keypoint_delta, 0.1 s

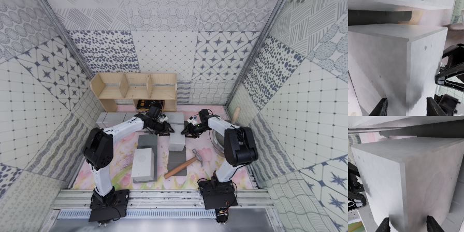R 71 685 392, -80 60 -3, 60 79 -5, 38. L -23 673 398, 74 68 -1, 68 -74 -1, 41. Camera 804, 0 78 63, 100 0 0

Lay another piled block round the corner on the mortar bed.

R492495504491468489472469492 L517490508508479491524480500
